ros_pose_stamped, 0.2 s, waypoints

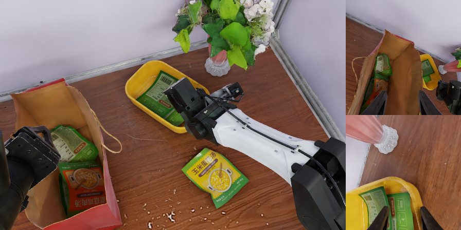R 498 -199 85, 58 -36 -73, -81 -30 -50, 45. L 384 163 354, 78 -9 -62, 21 -89 39, 46. Camera 154 -3 774, 44 -14 -89, -31 -95 -1
right_pose: {position: {x: 0.4981, y: -0.1993, z: 0.0847}, orientation: {x: -0.721, y: 0.588, z: -0.363, w: 0.048}}
right_gripper: {position: 0.0454}
left_pose: {position: {x: 0.3837, y: 0.1632, z: 0.3542}, orientation: {x: 0.882, y: 0.184, z: 0.411, w: 0.137}}
left_gripper: {position: 0.0455}

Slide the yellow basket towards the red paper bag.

right_pose: {position: {x: 0.5047, y: -0.2043, z: 0.1002}, orientation: {x: -0.711, y: 0.587, z: -0.382, w: 0.062}}
right_gripper: {position: 0.0463}
left_pose: {position: {x: 0.3838, y: 0.1629, z: 0.3508}, orientation: {x: 0.885, y: 0.184, z: 0.406, w: 0.134}}
left_gripper: {position: 0.0458}
